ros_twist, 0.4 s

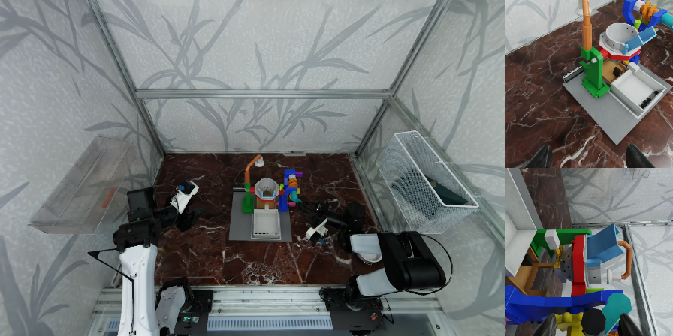R 287 -141 164, 42 91 -4, 6 1 100, 48. L 237 241 279, 63 -56 -54, -67 -74 -1, 54. Camera -111 61 894, 64 -1 -77, -1 -100 0

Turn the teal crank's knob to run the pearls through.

right_twist: {linear: {x: -0.038, y: -0.038, z: -0.009}, angular: {x: -0.01, y: 0.04, z: 0.08}}
right_gripper: {position: 0.050}
left_twist: {linear: {x: 0.000, y: 0.000, z: 0.000}, angular: {x: 0.00, y: 0.00, z: 0.00}}
left_gripper: {position: 0.054}
